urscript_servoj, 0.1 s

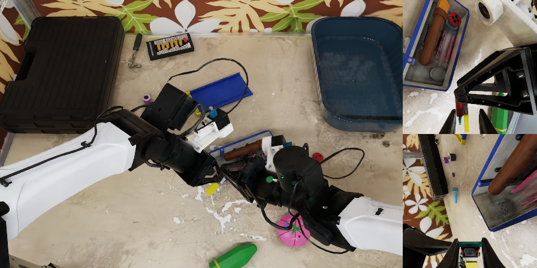R joints 43 89 29 31 -14 82, 259 -3 80, 43 75 -50, -26 -43 -87, 27. L joints -34 94 61 -34 32 2, 248 27 102, -4 -62 -79, -67 -56 48, 27. Camera 18 24 703, 47 5 -88, 3 -100 -4
servoj([0.7500, 1.5592, 0.4981, 0.5406, -0.2497, 1.4284]) # right
rq_move(181) # right
servoj([-0.5992, 1.6394, 1.0701, -0.5976, 0.5605, 0.0322]) # left
rq_move(181) # left

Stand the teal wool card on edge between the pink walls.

rq_move(200) # right
servoj([-0.6107, 1.6548, 1.0311, -0.5491, 0.5345, -0.0141]) # left
rq_move(182) # left
